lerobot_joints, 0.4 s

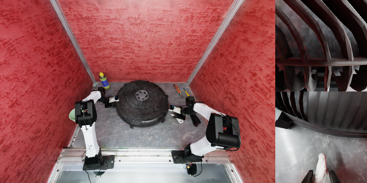R joints -13 95 55 -46 -25 -78, 295 -307 46, 16 37 -91, 91 -41 -1, 21. L joints 5 132 100 -56 31 85, 448 254 17, 6 -50 -86, -99 -14 1, 27. Camera -25 52 797, 63 -4 -77, -6 -100 1
{"right_j1.pos": -13.2, "right_j2.pos": 95.5, "right_j3.pos": 55.4, "right_j4.pos": -45.6, "right_j5.pos": -24.5, "right_j6.pos": -77.7, "right_grip.pos": 23, "left_j1.pos": 4.8, "left_j2.pos": 132.1, "left_j3.pos": 100.0, "left_j4.pos": -56.0, "left_j5.pos": 30.8, "left_j6.pos": 85.3, "left_grip.pos": 30}

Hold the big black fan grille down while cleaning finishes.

{"right_j1.pos": -14.7, "right_j2.pos": 94.3, "right_j3.pos": 53.8, "right_j4.pos": -45.5, "right_j5.pos": -24.2, "right_j6.pos": -79.0, "right_grip.pos": 0, "left_j1.pos": 4.7, "left_j2.pos": 132.3, "left_j3.pos": 99.0, "left_j4.pos": -55.0, "left_j5.pos": 30.5, "left_j6.pos": 85.0, "left_grip.pos": 11}
